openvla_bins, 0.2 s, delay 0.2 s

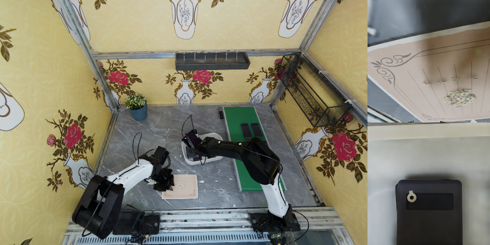R 69 166 953, -5 19 98, 98 -16 8, 69. L -61 316 808, 42 66 62, 26 -74 62, 19. Camera 871, -2 -64 -77

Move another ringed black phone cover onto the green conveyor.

128 128 128 128 128 128 190 128 128 128 128 128 128 56
